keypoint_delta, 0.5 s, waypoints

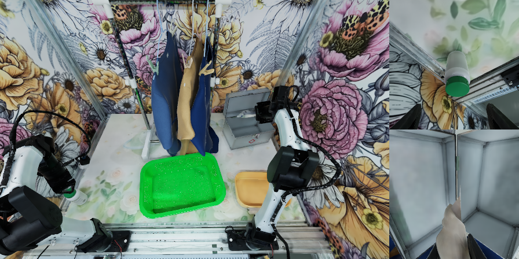R 322 567 595, -14 72 68, 15 69 -70, 28. L -535 643 243, -11 99 -12, 77 1 -64, 80. Camera 795, 0 76 65, 100 0 0

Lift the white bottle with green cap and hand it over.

R496508497499530469492490507 L501501499506497493499501499
